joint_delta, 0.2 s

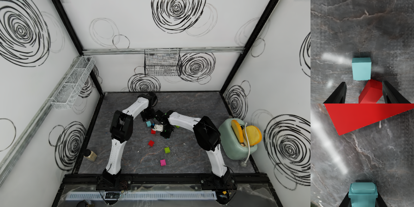R joints 44 124 93 -59 1 -23, 292 -20 17, 0 -1 -100, 92 -39 0, 31. L joints -25 129 111 -71 1 -47, 400 109 58, 1 -1 -100, 35 -94 1, 51. Camera -125 55 885, 64 0 -77, -1 -100 -1

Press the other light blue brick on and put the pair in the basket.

R498486505490495493469 L500500499500499500499
